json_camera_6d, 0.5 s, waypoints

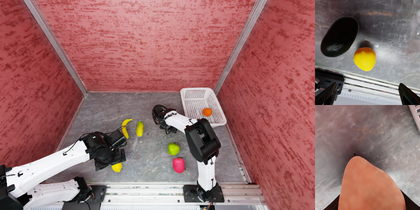R 92 159 852, 29 37 88, 90 20 -38, 61. L -228 300 649, 1 64 77, 95 -26 20, 90. Camera 800, 1 -63 -77
{"right": {"position": [0.092, 0.159, 0.852], "rotation": [0.317, -0.908, 0.275, 0.904, 0.201, -0.376], "gripper": 0.061}, "left": {"position": [-0.228, 0.300, 0.649], "rotation": [-0.324, -0.728, 0.604, 0.946, -0.255, 0.200], "gripper": 0.090}}

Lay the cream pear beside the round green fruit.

{"right": {"position": [0.097, 0.163, 0.857], "rotation": [0.307, -0.916, 0.259, 0.891, 0.180, -0.417], "gripper": 0.091}, "left": {"position": [-0.228, 0.301, 0.648], "rotation": [-0.324, -0.727, 0.605, 0.946, -0.254, 0.201], "gripper": 0.091}}
